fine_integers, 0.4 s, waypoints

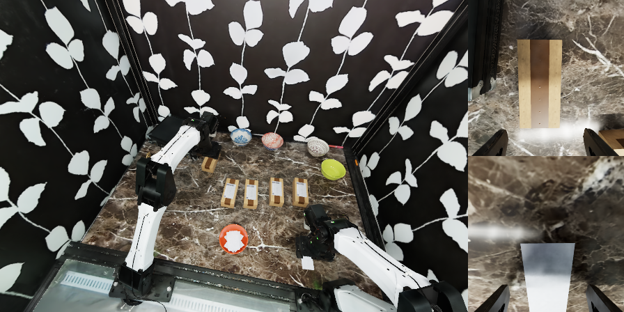R 144 -264 19, -1 -1 -100, -3 -100 1, 70. L 510 156 104, 28 -7 -96, -17 -99 2, 74. Camera -61 19 797, 64 2 -77, 7 -100 3
14400,-26406,1949,31355,-478,-231,6973,50963,15629,10377,30504,-2568,4493,7380

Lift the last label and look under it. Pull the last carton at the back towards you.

14397,-26408,1949,31355,-479,-233,7000,52571,16162,8558,30482,-2785,5542,7444
